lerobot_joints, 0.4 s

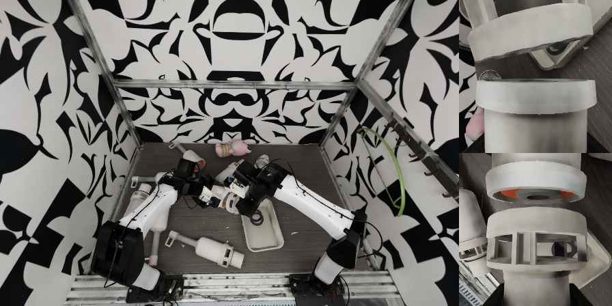R joints 49 100 101 -79 -2 -5, 234 -32 206, 11 17 -98, 81 -58 -2, 51. L joints -19 89 65 -33 42 104, 313 79 168, 16 -76 -63, -65 41 -65, 72. Camera -91 66 900, 65 -5 -76, -3 -100 4
{"right_j1.pos": 49.1, "right_j2.pos": 99.7, "right_j3.pos": 100.8, "right_j4.pos": -79.4, "right_j5.pos": -2.5, "right_j6.pos": -5.4, "right_grip.pos": 58, "left_j1.pos": -18.9, "left_j2.pos": 88.6, "left_j3.pos": 64.7, "left_j4.pos": -33.0, "left_j5.pos": 41.8, "left_j6.pos": 103.7, "left_grip.pos": 82}

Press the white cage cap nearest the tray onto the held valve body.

{"right_j1.pos": 49.2, "right_j2.pos": 99.8, "right_j3.pos": 100.9, "right_j4.pos": -78.4, "right_j5.pos": -2.2, "right_j6.pos": -5.3, "right_grip.pos": 44, "left_j1.pos": -18.9, "left_j2.pos": 88.6, "left_j3.pos": 64.7, "left_j4.pos": -33.0, "left_j5.pos": 41.8, "left_j6.pos": 103.7, "left_grip.pos": 66}
